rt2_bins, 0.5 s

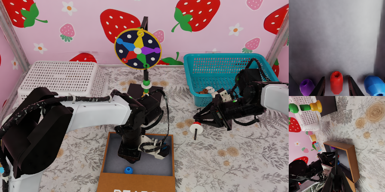R 335 -172 132, 17 79 -59, -29 -53 -79, 14. L 260 41 25, 0 0 -100, -98 22 0, 38. Camera -119 0 714, 69 1 -73, 1 -100 0

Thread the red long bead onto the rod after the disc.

0 128 128 128 128 128 128 255 128 128 131 128 128 128 226
